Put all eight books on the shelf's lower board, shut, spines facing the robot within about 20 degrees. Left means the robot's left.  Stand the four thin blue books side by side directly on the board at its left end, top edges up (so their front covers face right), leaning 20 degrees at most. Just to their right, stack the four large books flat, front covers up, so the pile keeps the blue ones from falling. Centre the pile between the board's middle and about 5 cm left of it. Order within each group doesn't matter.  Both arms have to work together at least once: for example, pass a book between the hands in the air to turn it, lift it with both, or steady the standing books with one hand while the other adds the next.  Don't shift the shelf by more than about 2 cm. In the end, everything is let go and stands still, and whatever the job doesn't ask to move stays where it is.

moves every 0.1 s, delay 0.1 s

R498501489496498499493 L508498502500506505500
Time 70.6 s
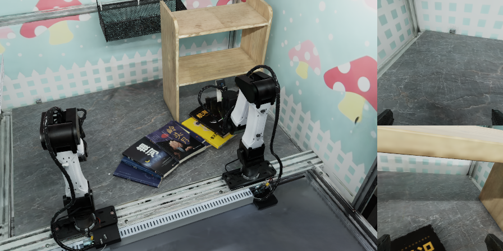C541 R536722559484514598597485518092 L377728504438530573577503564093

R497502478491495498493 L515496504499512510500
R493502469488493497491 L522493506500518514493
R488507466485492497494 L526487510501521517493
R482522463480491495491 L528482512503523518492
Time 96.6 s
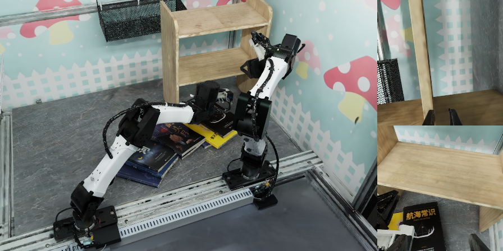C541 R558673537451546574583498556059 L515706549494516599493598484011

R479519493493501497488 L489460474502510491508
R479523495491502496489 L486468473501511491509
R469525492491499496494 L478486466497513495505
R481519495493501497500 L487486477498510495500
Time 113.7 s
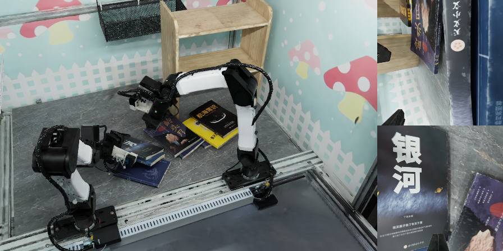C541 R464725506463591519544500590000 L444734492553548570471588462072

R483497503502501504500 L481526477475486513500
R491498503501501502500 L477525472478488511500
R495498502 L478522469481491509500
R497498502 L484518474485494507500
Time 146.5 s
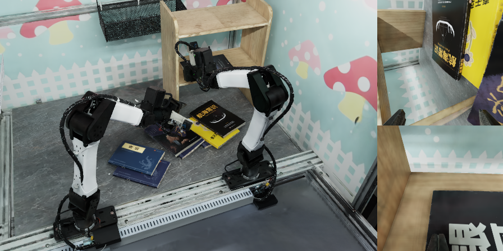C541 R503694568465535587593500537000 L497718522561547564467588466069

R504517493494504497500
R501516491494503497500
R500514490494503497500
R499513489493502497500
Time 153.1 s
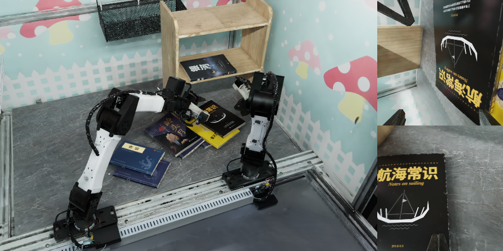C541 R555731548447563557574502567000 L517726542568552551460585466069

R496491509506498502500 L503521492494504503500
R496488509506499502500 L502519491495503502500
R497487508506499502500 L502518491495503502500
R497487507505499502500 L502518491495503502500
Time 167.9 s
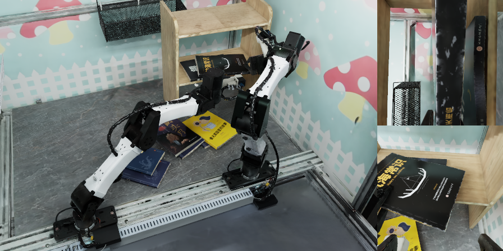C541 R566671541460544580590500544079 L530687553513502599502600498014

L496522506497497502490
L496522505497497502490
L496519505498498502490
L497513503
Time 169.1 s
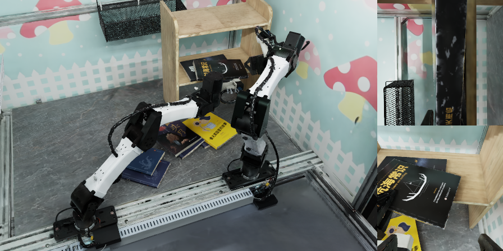C541 R566671541460544580590500544079 L529693555510505599500600495014

L501497499
L501498499
L501498499
L501498499
hold
L501498499
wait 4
L500500500500500500514
L500502499
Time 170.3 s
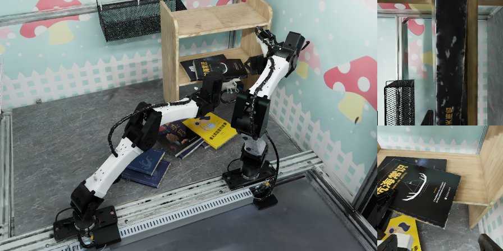C541 R566671541460544580590500544079 L529693555510504599501600495014

L500504499500500500517
L499509498499500501506
L499510498498500502519
L499508498498500502516
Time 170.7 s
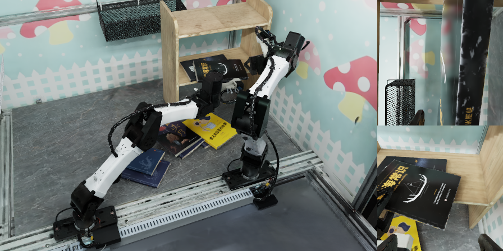C541 R566671541460544580590500544079 L529693555510502599503600497035

L498504495498500502516
L498507493497499503509
L497507484496499504505
L497502475497500504500
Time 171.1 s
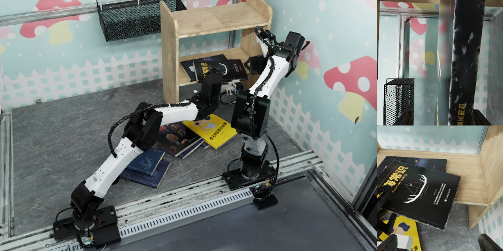C541 R566671541460544580590500544079 L529694554510502599503600498055

R496504500502501500500 L496496463497500503500
R492508499504502501500 L495490456
R494510499503503502500 L495490468
R491518501505505504500 L483496476496503503500
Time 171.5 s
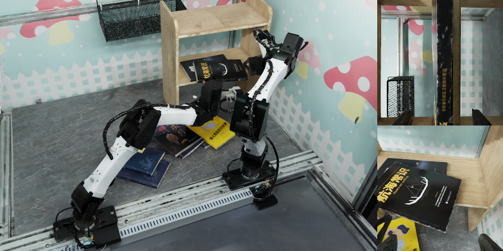C541 R564670540461541582590498544079 L528694543511503599501600496055

R489524504508507505500 L471506481492507506500
R492523504506507505500 L471512488491507507500
R491519505510509505500 L471510489490510506500
R489518507515511506500 L472514486489513507500
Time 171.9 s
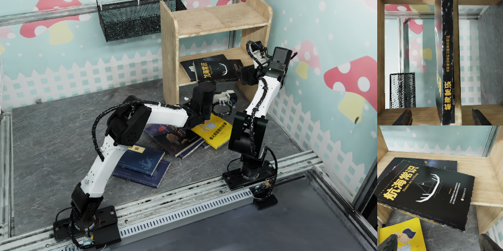C541 R558677538460534585590498543079 L521692537515507599499600493055

R491523507511510507500 L478521485488512508500
R490519508513510507500 L479523485488513509505
R490511512516511507500 L479526484486514509505
R487519511513510507500 L478533483485514511500
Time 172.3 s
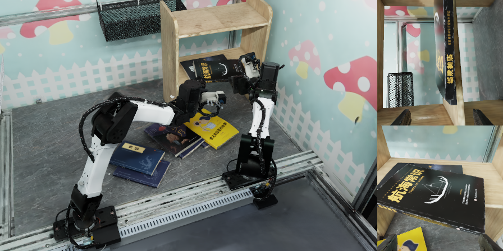C541 R551685537461522590591497540079 L513692533525512596496599488059

R491516513512510507500 L473534482484515511500
R498509517513512506500 L471537480484516512500
R503504516511511505500 L477537481485514512500
R504501516509510504500 L477539481484515512500
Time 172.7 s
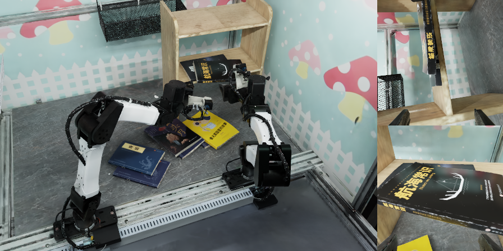C541 R543693539461513591592498539079 L503696529535522591490598481060

R505496517507508503500 L476542479483517513500
R505497514505507503500 L478541480484515512500
R502499516504505502500 L475543480484515512505
R501499518504505502500 L475545477483517512505
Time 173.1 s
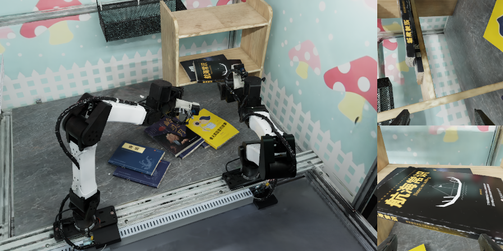C541 R543694543464509593593498536079 L495700526543531585483595474061

R501499515503505502500 L481544478484515512500
R501498514503504502500 L478545478484515512500
R501494514504504502500 L478547476483517511500
R499491517505504503500 L473552473482518512500
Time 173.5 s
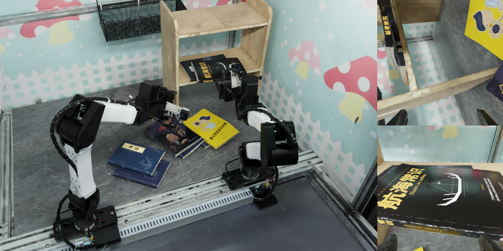C541 R542696547465510593594498535079 L488706524550539577474592470065

R498489518505504503500 L469553474481518512500
R498486519505504503500 L474552472481518511500
R499482518506504503500 L480549471482518510500
R501479515508504503500 L487542472484515508500
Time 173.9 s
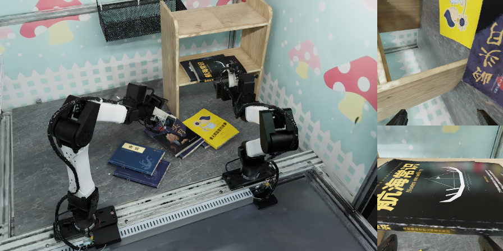C541 R540699552466514593594499535079 L478714522555550567464587466065

R500478514508503503500 L490540473484513507505
R500478513508503503500 L491540474484512506505
R499478513508503502500 L489540475484510506500
R500478511508503502500 L491538477485508506500
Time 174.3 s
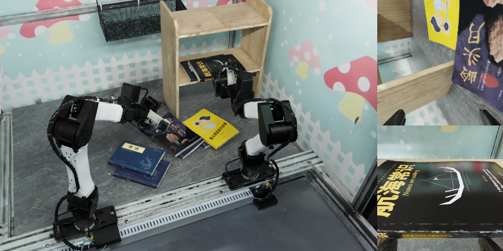C541 R539700555466514593594500534079 L474718521559554561458584467069

R500478511509503502500 L492539477484508505500
R500478512509503502500 L493540477484507505500
R499478513509503503500 L491541477483507505500
R500478513508503503500 L492541477483507505500
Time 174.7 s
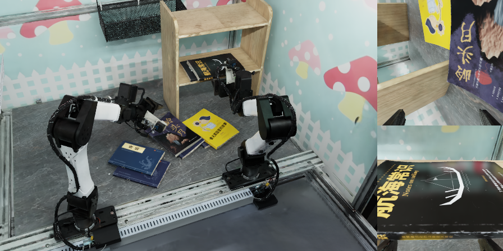C541 R538700557466514593594500535079 L473719520560555558455583467069

R501478510508503503500 L493541477483506505500
R502478507508503503500 L494539478484506505500
R502478506508503503500 L495536479484505504500
R502478505508503503500 L496535479485505503500
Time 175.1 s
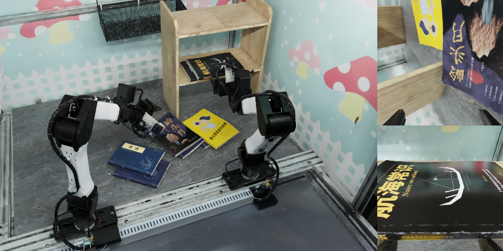C541 R537700559466514593594500535079 L471721519560558555452581467069

R502478505508503503500 L497533480485504503500
R503478505508503503500 L497532480485504503500
R503480505508503502500 L497532480485503503500
R502484504506502502500 L497532480485503503500
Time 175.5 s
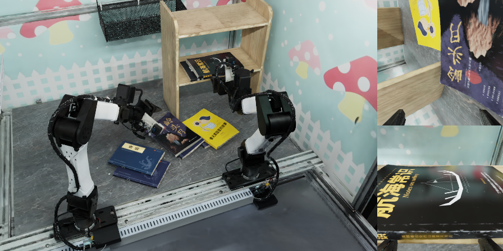C541 R537697560466511594594499534079 L471722519561558554452581467069

R502491502504502501500 L497528482486503503500
R501496501 L497521484489502502500
L497515487492501502500
R500502500 L498509491495500501500
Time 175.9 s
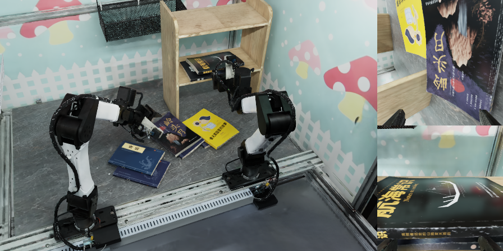C541 R538693560468505594595499532079 L470728516561564547450577461069

R500503499 L499506494497500501500
R500503499 L500502497
R500503499
R500503499
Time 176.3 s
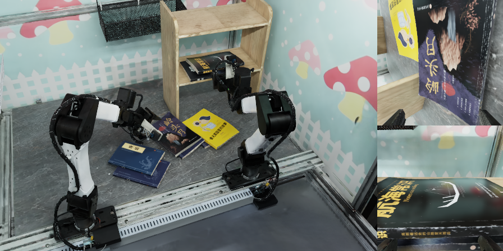C541 R538693561468505595595499532079 L470730514560566545449575458069

R500503499
R500503499
R500503499
R500503499
R500503499
R500503499
R500503500
hold
L499498501
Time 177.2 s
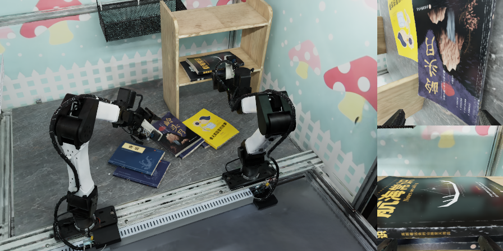C541 R538694560468506595595499532079 L470730514560566544449575458069

L499499501
L500498501
L500498502
L500497502
L500498502
R503502494 L500498501
R505501488 L500498501
R499508476496494497481
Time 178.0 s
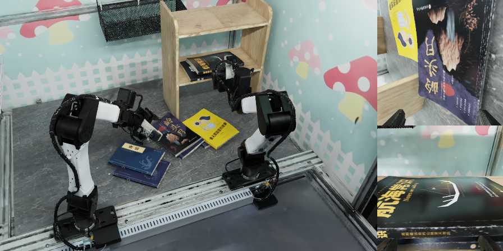C541 R538694560468506595595499532079 L470730514560566545449575458069

R491516466493489494481
R489524470491488493490
R481541472486485490480
R474551475483482488480
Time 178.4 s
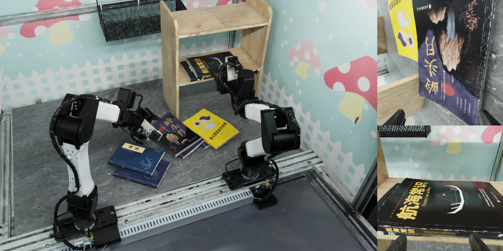C541 R537690552462504592592497538056 L470730514560566545449575458069

R478546480485485490490
R474544479486483489482
R470545479486481489482
R475538482488484490491
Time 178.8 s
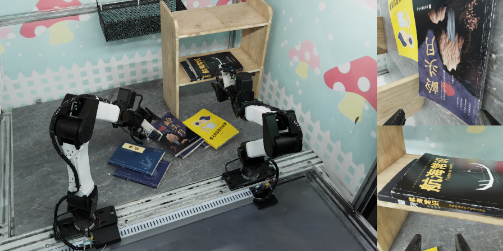C541 R530699547451517585586495550028 L470730514560566545449575459069

R474539482487483490483
R472538482488482489484
R466540479487479488485 L500503501
R464538479487477488494 L501505501
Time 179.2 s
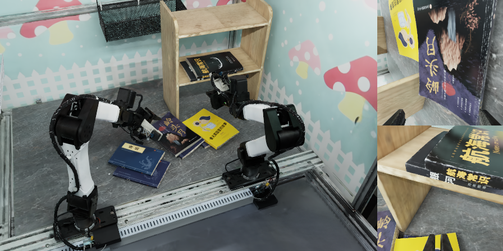C541 R522710543441531574577494564003 L470730514560566545449575459069

R466534480488477488500 L502511500499499501500
R467532481489477489500 L502519499498498501500
R471535483489477489500 L502526498497497502494
R476536486489479490500 L503530498496498502494
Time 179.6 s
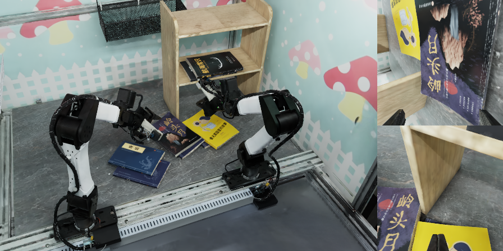C541 R512721538432547556562496578000 L470730514560565547449576460068

R483529489491482492500 L503529499496498502500
R486524490495487495500 L501526499496498502500
R489519492497490498500 L501524499497498502500
R490518493498493499500 L501523499497498502500
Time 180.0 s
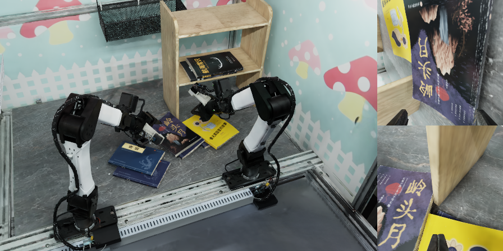C541 R508730537430556544552498586000 L471735514559566547449575458064

R492516495499494500500 L501523498497498502500
R493514494499495501500 L501521498496499501500
R495515493499495500500 L501519498496499501500
R496517491498495500500 L501518498497499501500
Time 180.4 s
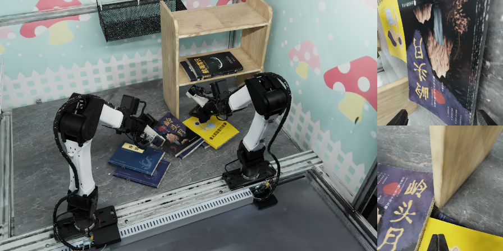C541 R505733539429556543550497587000 L471737514558566548449575458064

R496518491498496499500 L501518497497499501500
R496518490497496499500 L501518497496499502500
R497516490497496499500 L500518497496499502500
R499514491497497499500 L500517497496499502500
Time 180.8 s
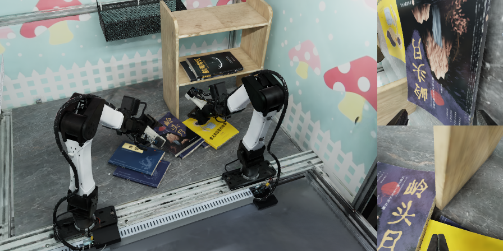C541 R504735539428555542549497587000 L472738514558566548449575458064

R500512491497497499500 L500516497496499501500
R500512490497497499500 L500516497496500501500
R500512489496497499500 L500516497496500501500
R501513489496497498500 L500513497497500501500
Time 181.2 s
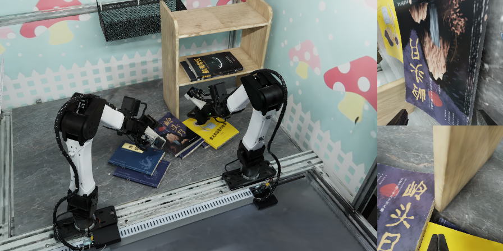C541 R504735539428554543549496587000 L471740514557567548449574457064

R501511490496497499500 L500507498
R500507493497497499500 L500502499
R500505494498498499500
R500503496
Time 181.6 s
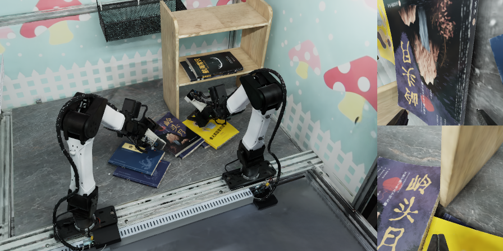C541 R504738538428556540547498588000 L472742514557568546449573455064

R500502497
R500501498
hold
hold
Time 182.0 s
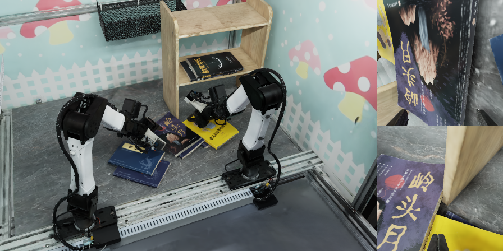C541 R504738537428557539547498588000 L472742514557568546449573455064

hold
hold
hold
R499508500 L500505500500500500494
R497517498 L501510501500500500494
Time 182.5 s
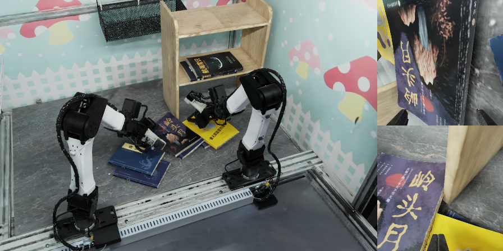C541 R504739536428557539546499589000 L472742514557568546449573455062

R496521498 L502512502500500501495
R496517500 L504510504
R496505506504502502500 L507503507502500499500
R496500508504503503500 L509499509503500498500
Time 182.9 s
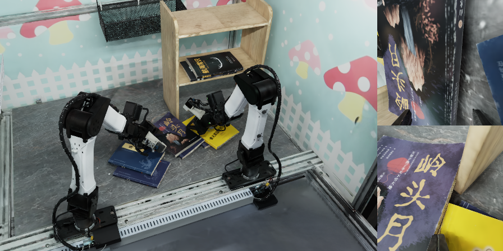C541 R503746533428559535544500590000 L472746514556569545448572454056

R498500507503503502500 L509497509504500496500
R499500506502503501500 L509495509506500494500
R500500505501503501500 L507491506508502490494
R500500505501503501500 L505487503510504487494
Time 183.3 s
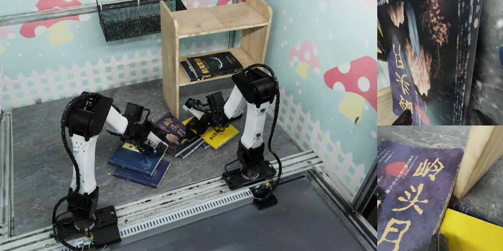C541 R502746534427557537544499590000 L474747516558566549450576457055

R501500505500503501500 L504481500511508482492
R501501504 L504476502512510479495
R501500504 L506472504513510477494
R501500503 L509468505514510476500
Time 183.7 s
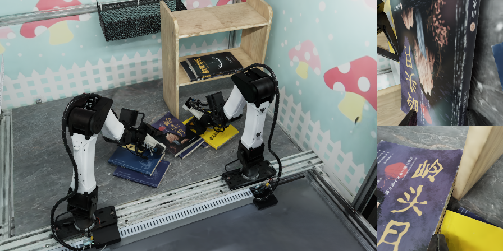C541 R502746534427557537545499589000 L473746515568554550460584464046

R501500502 L515467508513510479495
L518466512512510482500
L520467515511508487494
L521468518510507490500
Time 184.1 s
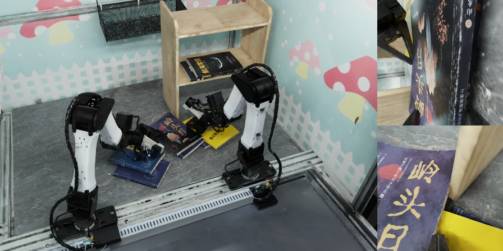C541 R502746536428556539547498588000 L475745515577541548472591468039

R500501498 L519471518510505493488
L517476516510504494490
R499501498 L513482510508503495482
R499501498 L509486508507503496487
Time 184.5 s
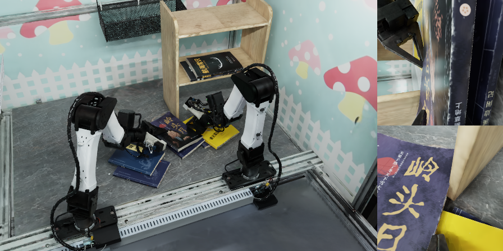C541 R502746536428557540547498588000 L478743519580536548475593472024

R500495499 L507483508507503496479
R502490501 L506489506505502498482
R508478498498499497500 L505496503502502500488
R512466495498498495500 L505494503503501500487
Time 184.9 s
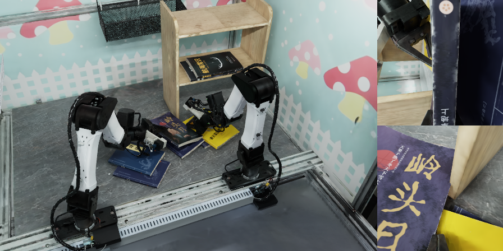C541 R503746535428558539547499588000 L479740520582530549479595476014

R515458495498498493500 L504491503503501499487
R516463494497499492500 L503489502504501499490
R517477489494499490500 L503488501504501499490
R517487487493499490500 L503487501504501498490
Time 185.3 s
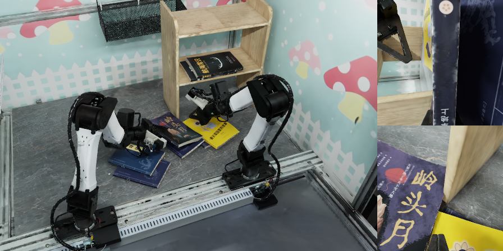C541 R506733535430559539547497588000 L479740520582530549479595476014

R520484487493499489500 L500475499505501497490
R522475488494500488500 L497464496507501496490
R517477492497500491500 L497465496506502496490
R512485494498500493500 L499468499506502496490
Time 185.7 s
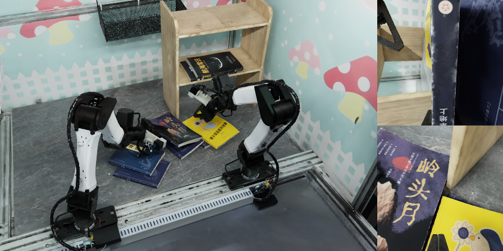C541 R511727531434567534546500589000 L479738519582530549480595476013

R510498495498500494500 L502472502507502496490
R508499499499500495500 L502473503507502496490
R506494503502501496500 L502472503508502496490
R504492505503501497500 L502472503508502496490
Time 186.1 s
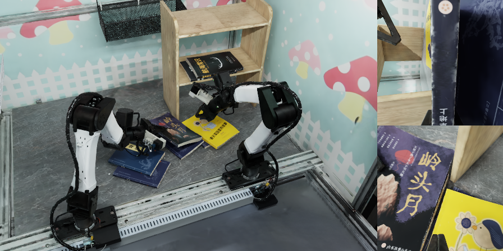C541 R513727528437571530545502589000 L478738518582530549480595475013

R503492505503501498500 L502473503508503497490
R501493504 L502478503507502497490
R501496502 L501485503505502498490
R501497501 L501492503503501499490
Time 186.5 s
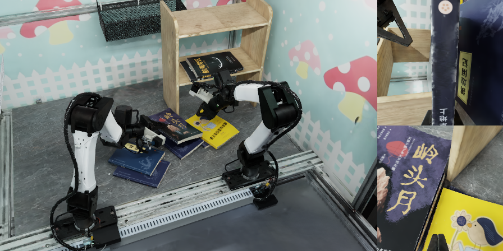C541 R513726529438572532546500589000 L479732518583526549482596480013

R500498501 L501496503
L501496503
L501497503
L500498503
